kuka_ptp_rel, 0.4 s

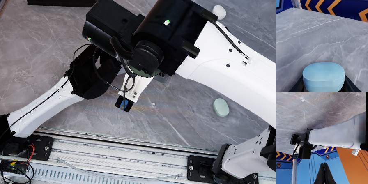R joints 68 88 100 -87 31 -96, 190 -59 272, 56 1 -83, 29 94 21, 0. L joints -54 160 129 4 5 3, 406 -296 16, 44 -77 -45, -87 -48 -3, 58. Camera -99 -70 701, 42 5 -91, 13 -99 0

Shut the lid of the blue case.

L: PTP_REL {A1 -0.24, A2 -0.44, A3 -0.77, A4 0.92, A5 0.03, A6 -0.05}
L: GRIP(45.7)
